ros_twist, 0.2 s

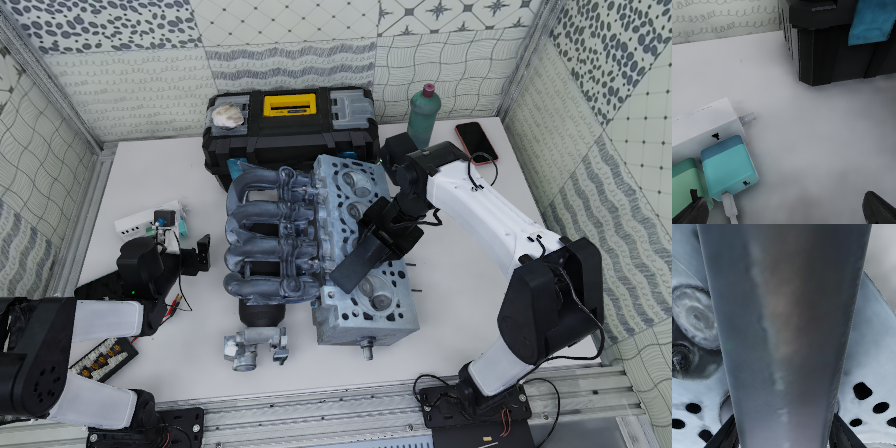R 269 -138 151, -6 40 -91, -69 -68 -25, 50. L 377 259 66, 89 -12 -43, -15 -99 -5, 88. Camera -90 -45 826, 53 -3 -85, -8 -100 -1

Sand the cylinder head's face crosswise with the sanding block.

right_twist: {linear: {x: -0.113, y: -0.003, z: 0.004}, angular: {x: 0.00, y: 0.03, z: 0.02}}
right_gripper: {position: 0.007}
left_twist: {linear: {x: 0.000, y: 0.000, z: 0.000}, angular: {x: 0.00, y: 0.00, z: 0.00}}
left_gripper: {position: 0.088}
